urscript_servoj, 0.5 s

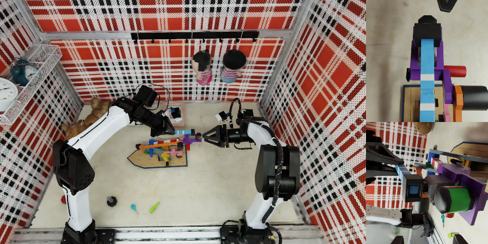R joints -4 100 73 -56 -75 -6, 338 -165 206, 10 96 -27, 18 -28 -94, 40. L joints -31 113 109 -57 34 50, 362 -20 223, 5 -67 -74, -100 -3 -4, 11. Camera -133 -64 879, 64 0 -77, -1 -100 -1
servoj([-0.0617, 1.7522, 1.2656, -0.9836, -1.3027, -0.1027]) # right
rq_move(145) # right
servoj([-0.5383, 1.9740, 1.9010, -1.0011, 0.5848, 0.8643]) # left
rq_move(226) # left

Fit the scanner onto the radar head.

rq_move(146) # right
servoj([-0.5619, 1.9980, 1.9364, -1.0003, 0.5678, 0.8379]) # left
rq_move(255) # left
